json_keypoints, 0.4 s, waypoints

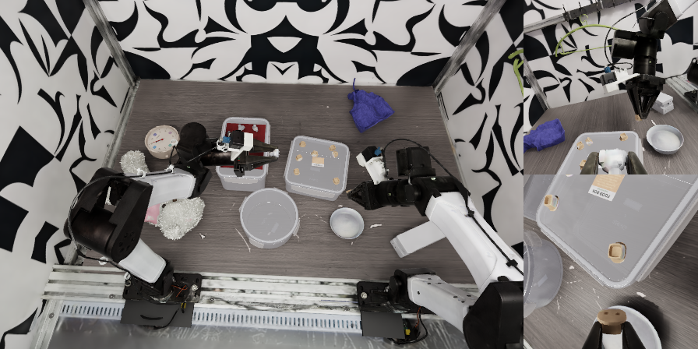R 240 -192 116, 30 53 -79, 40 -82 -40, 13. L 285 29 232, 2 -100 4, -97 -3 -25, 20. Camera -99 29 843, 47 3 -88, 5 -100 -1
{"right": {"points": [203.4, -256.2, 210.5, 233.1, -179.0, 122.0, 246.2, -205.8, 109.0]}, "left": {"points": [281.7, 148.5, 227.9, 265.3, 27.9, 227.1, 304.1, 29.2, 237.2]}}

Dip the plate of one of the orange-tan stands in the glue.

{"right": {"points": [242.9, -251.3, 227.2, 274.0, -168.9, 145.0, 268.9, -182.9, 131.5]}, "left": {"points": [281.7, 148.5, 228.0, 275.0, 28.3, 229.9, 294.3, 29.0, 235.0]}}
